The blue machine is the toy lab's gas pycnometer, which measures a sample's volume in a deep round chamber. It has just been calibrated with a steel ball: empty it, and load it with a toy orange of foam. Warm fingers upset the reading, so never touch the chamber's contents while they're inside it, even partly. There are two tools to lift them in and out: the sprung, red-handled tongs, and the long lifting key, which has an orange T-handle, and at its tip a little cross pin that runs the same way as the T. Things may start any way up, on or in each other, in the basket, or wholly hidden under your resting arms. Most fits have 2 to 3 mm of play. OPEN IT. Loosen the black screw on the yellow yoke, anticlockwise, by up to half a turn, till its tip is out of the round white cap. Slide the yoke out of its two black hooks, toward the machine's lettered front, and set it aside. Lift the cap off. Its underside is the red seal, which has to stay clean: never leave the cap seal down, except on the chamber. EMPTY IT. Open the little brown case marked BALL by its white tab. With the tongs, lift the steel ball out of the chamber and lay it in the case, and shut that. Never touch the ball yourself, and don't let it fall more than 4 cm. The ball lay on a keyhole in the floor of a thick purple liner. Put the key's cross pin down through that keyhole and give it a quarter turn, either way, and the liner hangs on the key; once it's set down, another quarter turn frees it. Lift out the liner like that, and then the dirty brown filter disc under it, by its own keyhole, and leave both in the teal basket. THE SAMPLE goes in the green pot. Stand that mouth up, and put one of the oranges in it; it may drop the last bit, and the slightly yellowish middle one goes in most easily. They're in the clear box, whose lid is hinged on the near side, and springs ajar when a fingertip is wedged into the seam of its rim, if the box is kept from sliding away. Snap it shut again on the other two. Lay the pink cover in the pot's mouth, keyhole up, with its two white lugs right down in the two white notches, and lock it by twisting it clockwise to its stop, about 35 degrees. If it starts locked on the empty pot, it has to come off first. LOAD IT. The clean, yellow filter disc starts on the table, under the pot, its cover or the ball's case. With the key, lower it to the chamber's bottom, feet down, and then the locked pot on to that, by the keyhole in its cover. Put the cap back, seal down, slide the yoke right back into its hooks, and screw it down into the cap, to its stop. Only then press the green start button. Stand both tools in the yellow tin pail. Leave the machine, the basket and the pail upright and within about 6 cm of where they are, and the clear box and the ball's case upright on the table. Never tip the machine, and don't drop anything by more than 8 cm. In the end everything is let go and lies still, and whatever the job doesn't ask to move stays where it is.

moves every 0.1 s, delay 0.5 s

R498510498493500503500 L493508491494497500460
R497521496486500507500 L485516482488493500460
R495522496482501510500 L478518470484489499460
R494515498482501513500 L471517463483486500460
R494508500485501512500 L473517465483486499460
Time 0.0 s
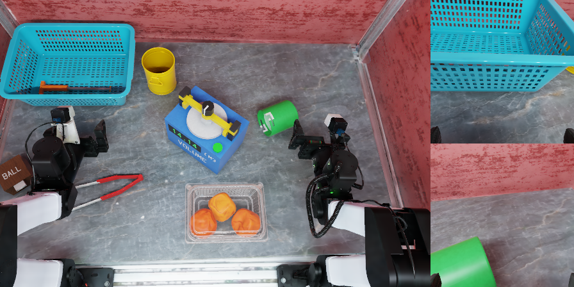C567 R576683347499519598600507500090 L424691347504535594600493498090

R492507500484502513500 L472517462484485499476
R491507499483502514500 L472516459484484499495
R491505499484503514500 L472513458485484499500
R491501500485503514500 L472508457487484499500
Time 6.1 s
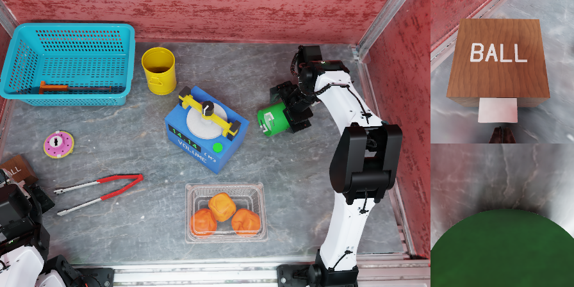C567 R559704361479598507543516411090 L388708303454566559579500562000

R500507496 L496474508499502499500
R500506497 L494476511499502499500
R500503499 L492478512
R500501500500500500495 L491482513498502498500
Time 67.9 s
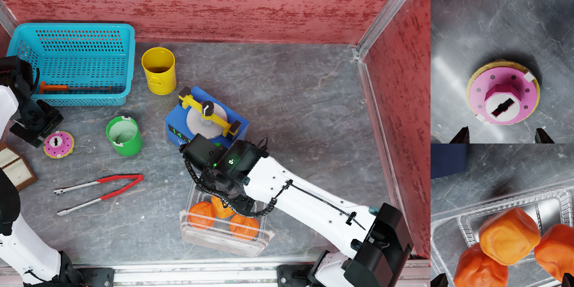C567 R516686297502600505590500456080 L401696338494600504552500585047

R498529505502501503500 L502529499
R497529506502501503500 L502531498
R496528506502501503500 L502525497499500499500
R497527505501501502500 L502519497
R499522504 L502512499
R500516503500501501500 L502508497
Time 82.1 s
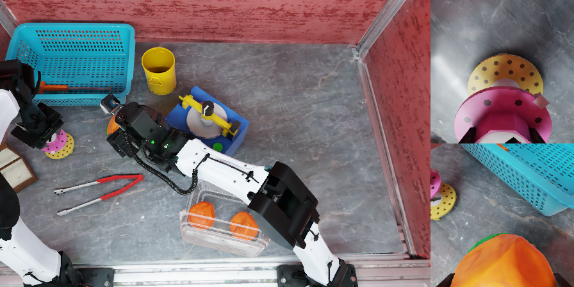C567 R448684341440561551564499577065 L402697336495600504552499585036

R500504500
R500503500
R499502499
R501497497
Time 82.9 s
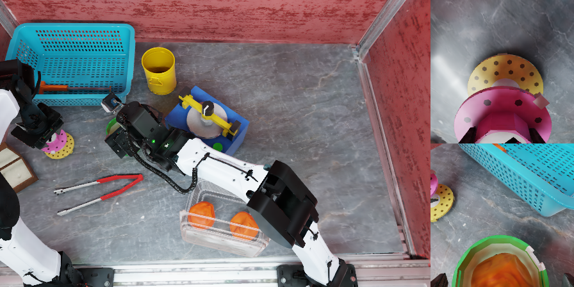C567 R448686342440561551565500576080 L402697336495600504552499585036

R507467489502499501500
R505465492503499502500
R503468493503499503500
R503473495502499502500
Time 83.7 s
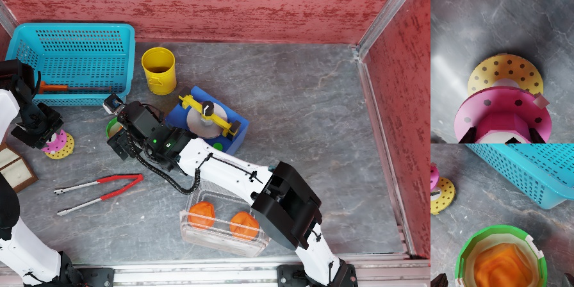C567 R450684340441563550564500577080 L402697336495600504552499585036

R501482498503500502500
R500492499
R499503499
R499508499
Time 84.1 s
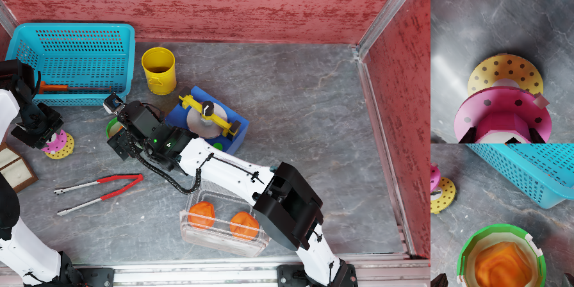C567 R451683339441564549564500577080 L402697336495600504552499585036

R499508499
R499507499
R499506499
R499506500
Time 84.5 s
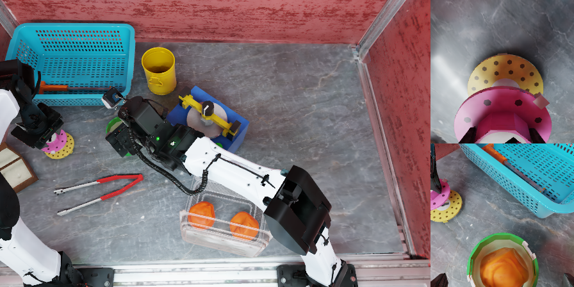C567 R451676339439561551564501577080 L402697336495600504552499585036

R499506501
R500505501
R500505502
R500505501
R508502495497500497495 L505492495497501500500
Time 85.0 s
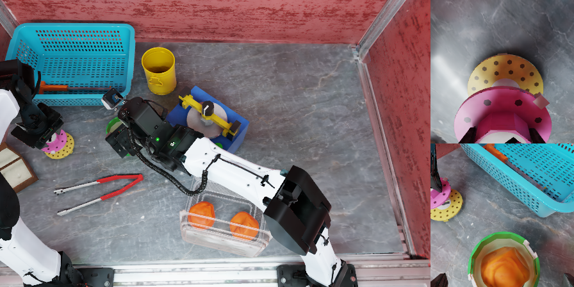C567 R451677339439561551564500577080 L402697336495600504552499585036

R516500489494499495495 L509485490495502501500
R528488477491498492494 L520470490494505503500
R538471466489498492494 L528456494495507505500
R543450459490497494494 L538448502498510507500
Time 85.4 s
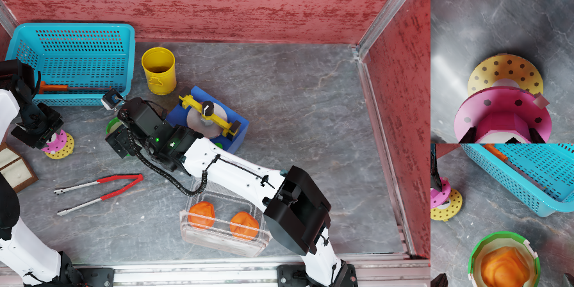C567 R451677339439561551564500577080 L402697336495600504552499585036

R545438455491497496494 L542448504500510508500
R542447455491497497494 L541459502501510508500
R539464456490497495494 L538469501500509508500
R535478458490497494494 L533477500500508507500
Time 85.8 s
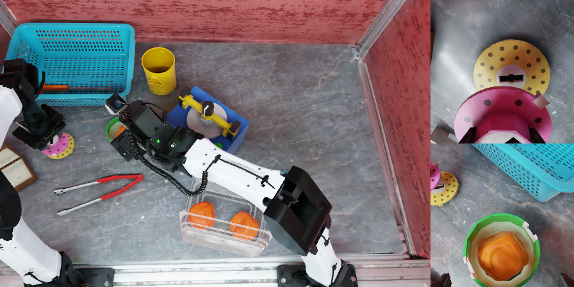C567 R457681335445570546564499577073 L407692334493600499556505583036

R535484457489497493494 L533482502501508507500
R536483456490498494494 L535487503501508508500
R536479457491498495494 L535490504501509508500
R536479456491499496494 L534498505501508507500
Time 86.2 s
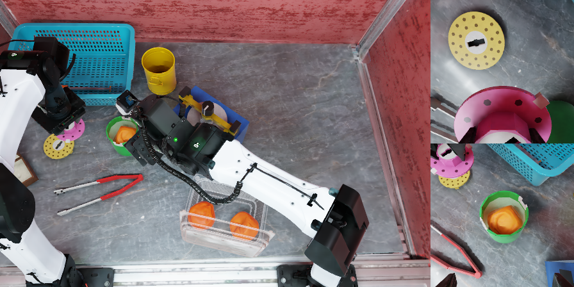C567 R468662325446572543562501578065 L422679338487599503567507574036

R537481456491499496494 L531504504502508507500
R537485456491500495494 L528509504502507507500
R537486455491500495494 L522511505503505506500
R537486455492500494494 L516514506503503504500
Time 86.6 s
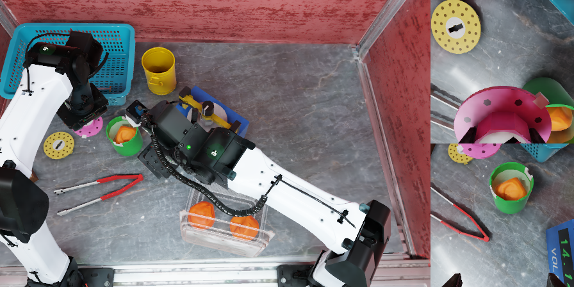C567 R477658314451579536560501580056 L434676339481598505574511566036

R538488457492501494494 L510516506503502503500
R539489457493501494494 L505513505503501503500
R541491458494502494494 L503510504502501502500
R540492460495503494494 L502506504
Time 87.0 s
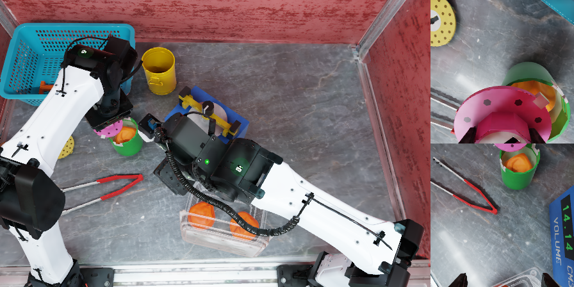C567 R486653302454583530558503581047 L446679340476597508580515558036

R539494461495504494494 L501503504
R539496461496504494494 L501502503
R537499465496505494494 L500501502
R537503465497505495494
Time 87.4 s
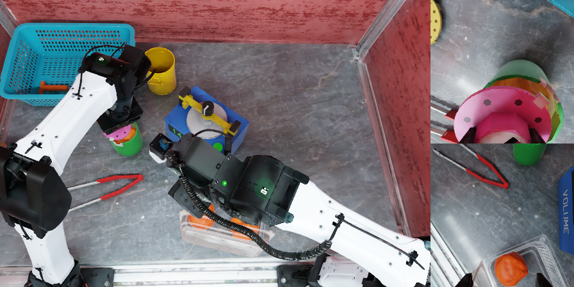C567 R493650291457586526556504582040 L447683340475596508580516557036

R537506465497505495494
R534508469498505496494
R532511470498504496494
R531515472499504496494
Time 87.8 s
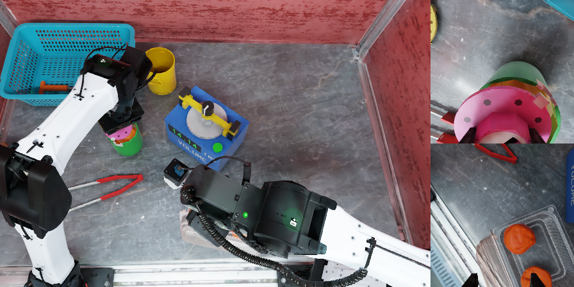C567 R501649279461589523556503583032 L447684340475596509580515557036

R529516475499503496494
R523521482499502498494
R516525490500501500494
R512529501501500501494
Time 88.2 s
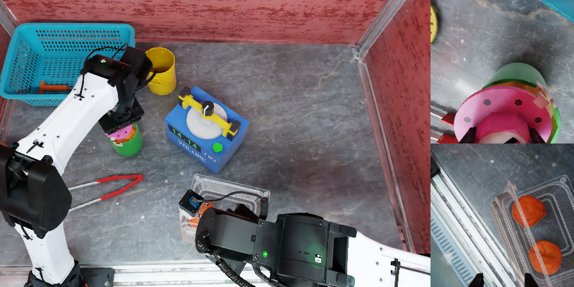C567 R509653266464591521555502584023 L447684341474596510580516557036

R508527509501498502494
R508519523501497502495
R510512532501495502495
R510506537500494503495
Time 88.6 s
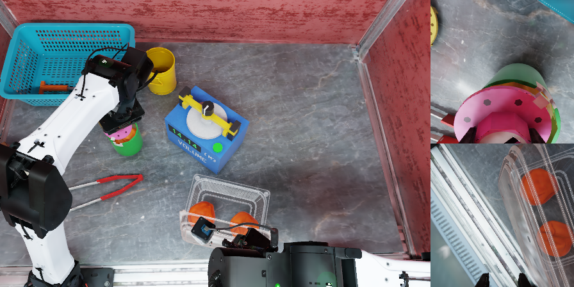C567 R515661260468593519553500585016 L447684341474596510580516557036

R510504536500493503495
R506501523500493503500
R505502522500493503500
R505505525500494503500
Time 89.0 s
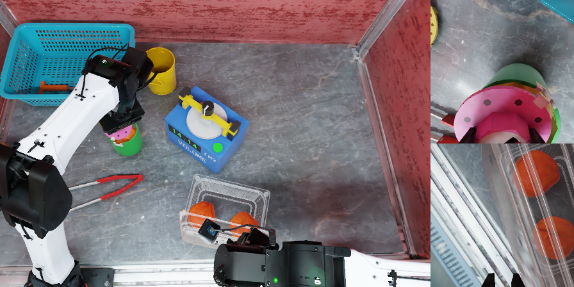C567 R518671266470593521553498585007 L447684341474596510580516557036

R506505523499497502500
R506509524499497502500
R505511526499497502500
R505509521499498502500
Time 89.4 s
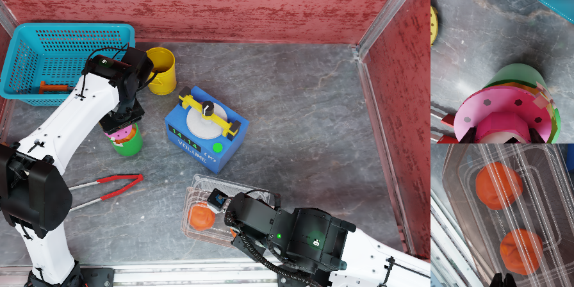C567 R521673279468592522551497586000 L447684341474596510580516557036

R502510522499500502500
R497511522498500503500
R492515523498501503500
R488517523498501503500
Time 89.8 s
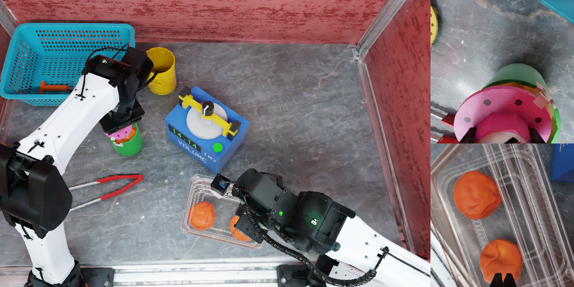C567 R524677289469592523553496585000 L447684341474596510580516557036

R486516516498500503500
R487514512498500503500
R494514505497500502500
R500516499496500501500
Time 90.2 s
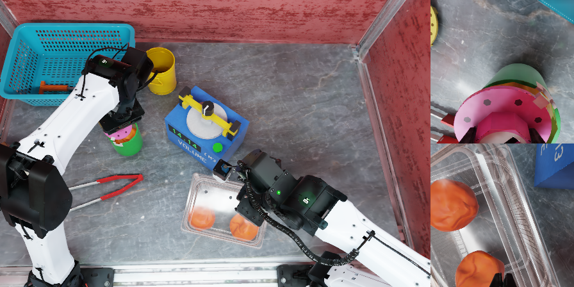C567 R524681297470593524555496583000 L447684341474596510580516557036

R507517492494500498500
R511516488492500497500
R515517485491501495500
R518521481489501493500
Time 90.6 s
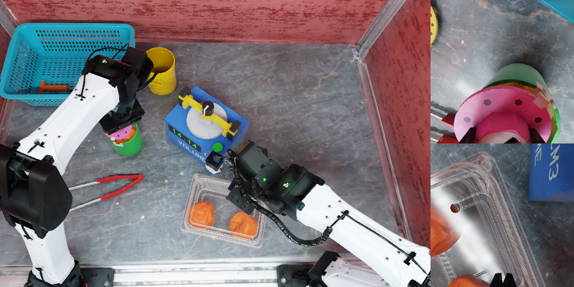C567 R520688302470593523555497584000 L447684341474596510580516557036

R519523480488501492500
R521524479488501491500
R520524479488501491500
R520524479488501491500
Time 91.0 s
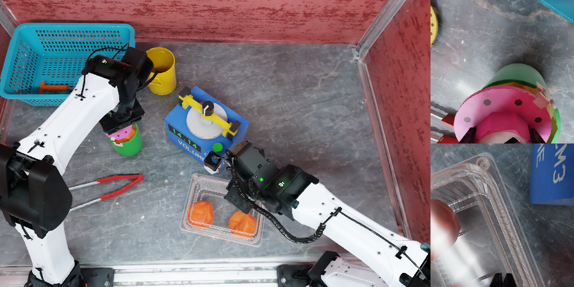C567 R520689302470593523554497584000 L447684341474596510580516557036

R520518479488501491500
R520512479488501491500
R517498482489501493500
R514487484491501495500
R513486485491501495500
R506478493495500499500
R501474498498500502500
R499473500499500503500
R499476499499501503500
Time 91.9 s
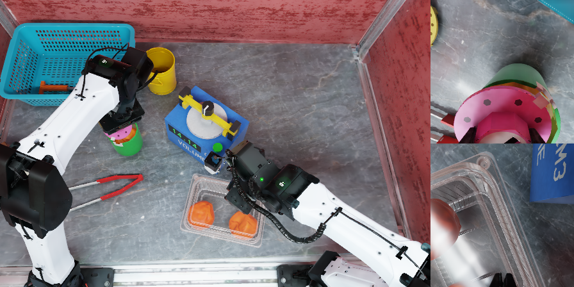C567 R521689300473594520554498584000 L447684341474596510580516557036

R500478498499501503500
R501483497498501503500
R501484497499501503500
R501484498499501503500
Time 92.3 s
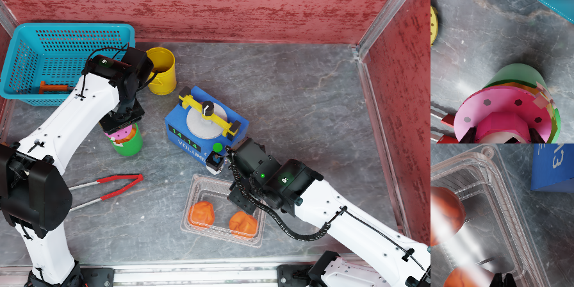C567 R521684300474595519554498584000 L447684341474596510580516557036

R500482499499501504500
R499480500500501504500
R499480500500501504500
R500483498499501504500
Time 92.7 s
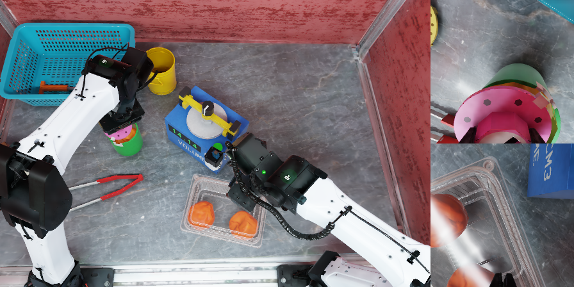C567 R521681301473594520554498584000 L447684341474596510580516557036

R501486497499501503500
R502488496498501503500
R502489496498501503500
R502488497499501503500
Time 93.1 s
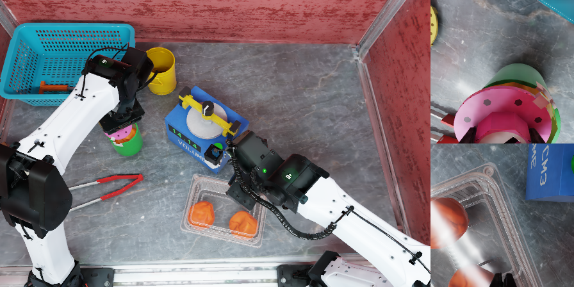C567 R520678302472593521554497584000 L447684341474596510580516557036

R502488497499501503500
R501489497499500503500
R501492497
R500496498
hold
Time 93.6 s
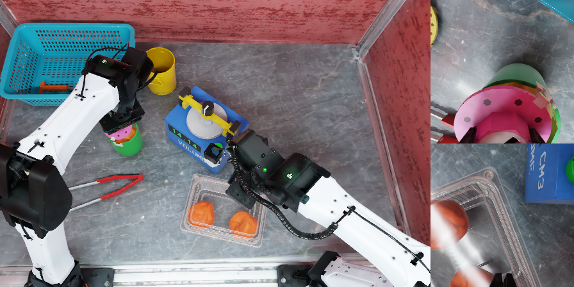C567 R520678302472594521554498584000 L447684341474596510580516557036

hold
hold
hold
L502501500501500500505
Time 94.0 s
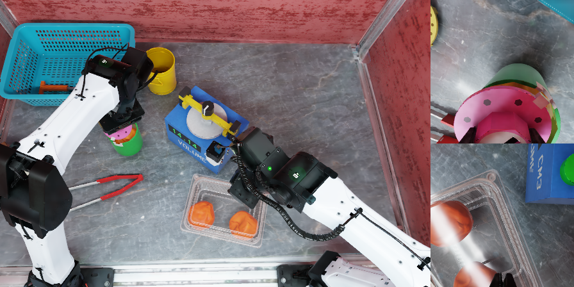C567 R520675301469593520555500584000 L447684341474596510580516557036

L503502500
L504505500
L505507501
L504508501
L503509501
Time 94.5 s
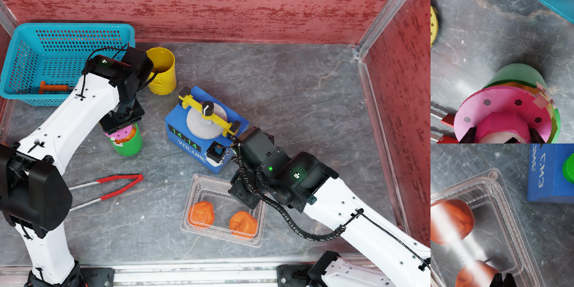C567 R520675301469593520555500584000 L447684341474596510580516557036

L503508502
L503506502501499499500
L504504501
L504503501501499498500
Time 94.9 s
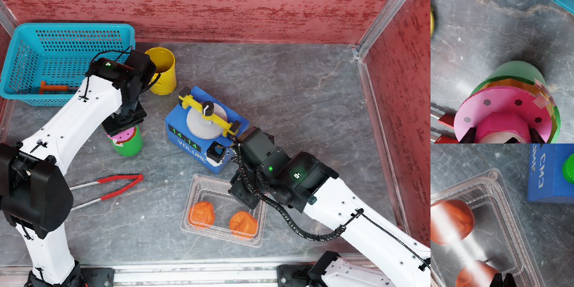C567 R520675301469593520554500584000 L449686340474596510581517557036

L504504501500499496500
L504504501499499494500
L504504501499499491500
L504505501498500488500
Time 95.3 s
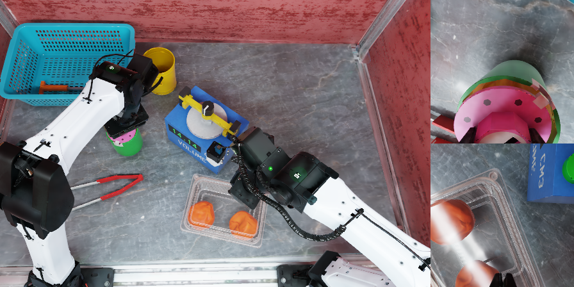C567 R520675301469593520554500584000 L449688340474596510581516557036

L503504501498501486500
L501501502498501485500
L500502501499501486500
L498502502499501487500
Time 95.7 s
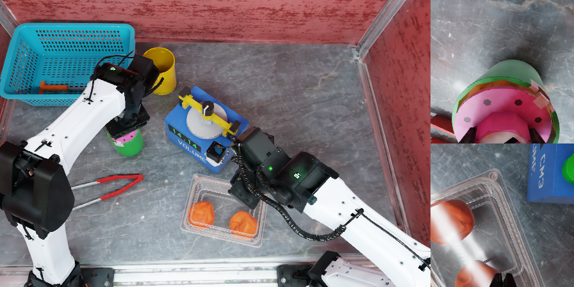C567 R520675301469593520554500584000 L451690340477597509581514557036

L497503502499501490500
L496503502499501492500
L496502502500501495500
L496503501500501497500
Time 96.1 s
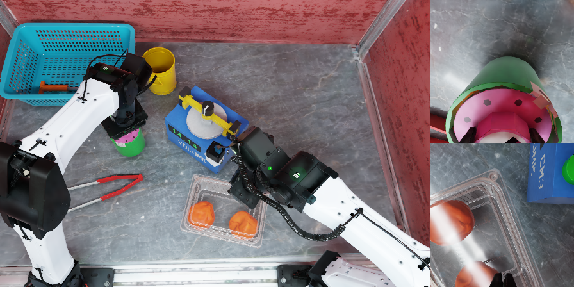C567 R520675301469593520554500584000 L451690340488599507581506558036

L496502502
L496502502
L496502502
L496502502
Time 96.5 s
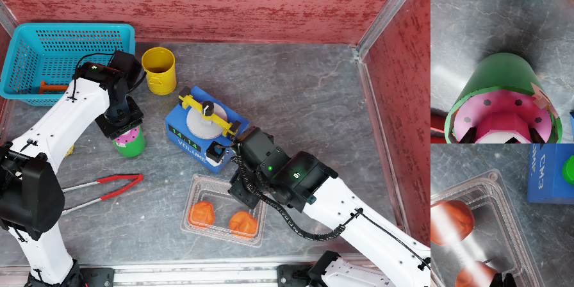C567 R520675301469593520554500584000 L451690340496600506582500558036

L496502501
L497502501
L497502501
L497502501
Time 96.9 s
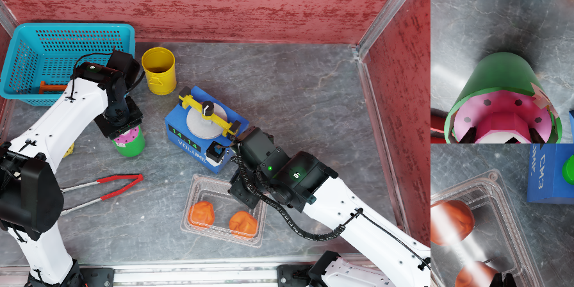C567 R520675301469593520554500584000 L451690340497600506582499557036

L497502501
L497502501
L497502501
L497502501
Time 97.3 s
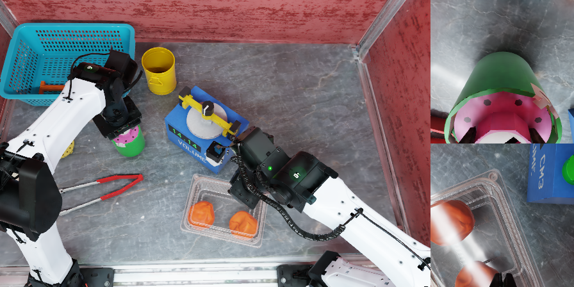C567 R520675301469593520554500584000 L450691340498600506582498557036

L497502501
L498502501
L497502501
L498502501500505501500
L498502501500510502500
L498502501500518502500
L499501500500523502500
L500501500500527502500
L501501500500528501500
L501501500500529501500
L502501500500530501500
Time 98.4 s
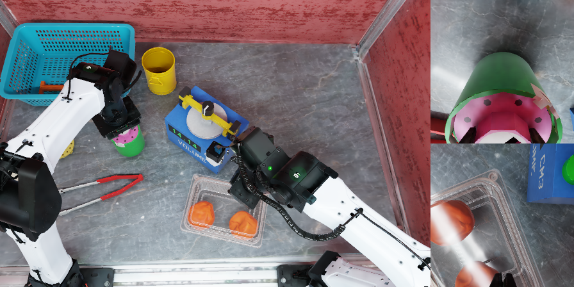C567 R520675301469593520554500584000 L450691340498600506587498549036

L502501499500530501500
L503501499500530500500
L503501498500530500500
L503501498499530500500
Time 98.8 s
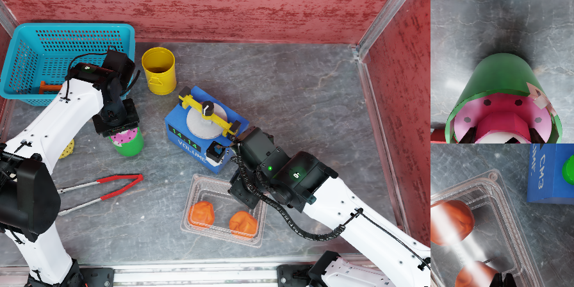C567 R520675301469593520554500584000 L449691340499600507596499529036

L503501498499530500500
L504501497499530500500
L504501496499530500500
L505501495498530500500
